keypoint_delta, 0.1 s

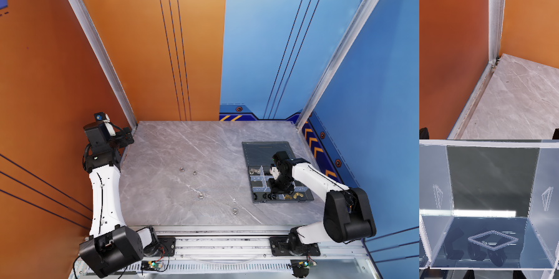R 326 819 350, 0 100 0, 100 0 3, 33. L -401 536 481, -35 43 84, 92 1 38, 95. Camera 875, 0 76 65, 100 0 0

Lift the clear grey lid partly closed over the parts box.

R501449480495498531504498531 L500500500500500500500499500
